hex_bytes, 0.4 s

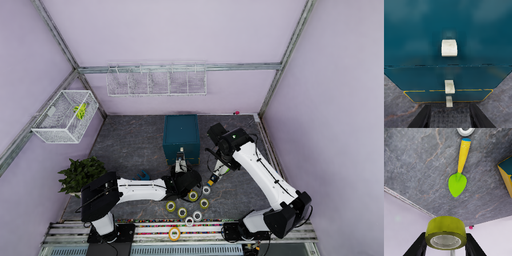R 156 662 352, 19 95 24, -78 0 63, 47. L -56 767 403, -2 39 92, 100 -1 2, 46. Camera 899, -1 77 64, 100 1 0

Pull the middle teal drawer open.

7FF80B80B800800800FA78008078067F57F48097FD
